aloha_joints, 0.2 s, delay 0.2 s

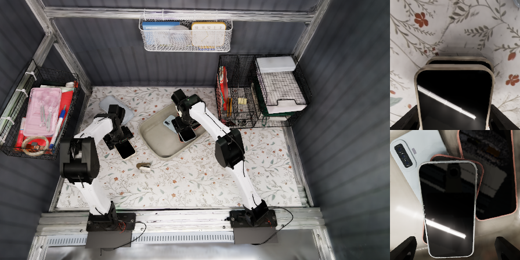R joints 34 141 134 -72 3 8, 436 -20 79, 18 6 -98, 44 -90 2, 89. L joints -2 110 75 -49 -7 -36, 372 315 32, 10 10 -99, 58 -82 -3, 75. Camera -117 -31 992, 50 -3 -87, -3 -100 2
[-0.029, 1.922, 1.311, -0.855, -0.122, -0.626, 0.85, 0.594, 2.457, 2.341, -1.264, 0.060, 0.134, 1.00]

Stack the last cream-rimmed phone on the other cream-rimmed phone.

[-0.030, 1.917, 1.308, -0.829, -0.122, -0.626, 0.39, 0.599, 2.461, 2.339, -1.270, 0.063, 0.125, 1.00]
